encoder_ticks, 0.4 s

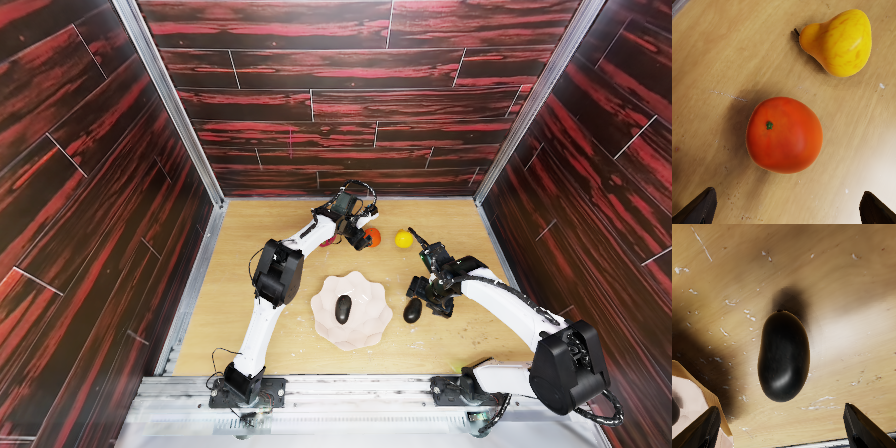R joints 21 77 52 -57 -6 50, 217 -199 98, 8 15 -99, -47 -87 -16, 80. L joints -30 135 114 -33 20 24, 484 -37 90, 31 -55 -78, -87 -50 1, 89. Camera -112 64 897, 63 0 -78, -1 -100 0
2284,2922,2642,1399,1979,2621,80,1708,3581,3339,1673,2271,2315,89

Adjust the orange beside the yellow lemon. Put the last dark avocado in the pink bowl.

2294,2972,2565,1528,1980,2650,80,1690,3680,3429,1689,2259,2296,90
